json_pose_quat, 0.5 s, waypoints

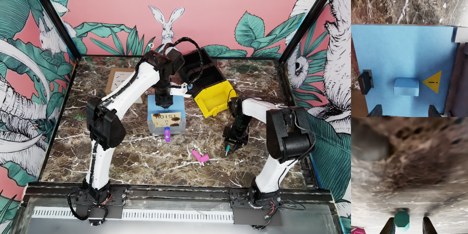R 206 -224 16, -40 15 -90, -35 -94 0, 27. L 357 58 160, 6 -5 -100, -99 -8 -6, 49. Camera -97 6 875, 47 1 -88, 2 -100 0
{"right": {"position": [0.206, -0.224, 0.016], "rotation": [0.038, -0.960, 0.172, 0.216], "gripper": 0.027}, "left": {"position": [0.357, 0.058, 0.160], "rotation": [0.005, -0.734, 0.678, -0.039], "gripper": 0.049}}

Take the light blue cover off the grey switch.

{"right": {"position": [0.223, -0.224, 0.073], "rotation": [0.036, -0.972, 0.161, 0.170], "gripper": 0.028}, "left": {"position": [0.362, 0.056, 0.134], "rotation": [0.005, -0.735, 0.678, -0.012], "gripper": 0.050}}
